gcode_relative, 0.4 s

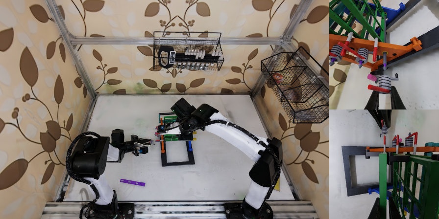R 294 1 198, 26 27 -93, 96 6 28, 12. L 325 154 61, 41 -84 -35, -70 -4 -71, 16. Camera -130 63 898, 63 0 -77, 0 -100 0

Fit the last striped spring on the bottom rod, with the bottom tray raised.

T1 G91 G1 X0.0 Y0.0 Z0.0 A0.0 B0.0 C0.0 S11.0
T2 G91 G1 X0.4 Y-5.3 Z-1.3 A-0.7 B0.5 C0.4 S0.0
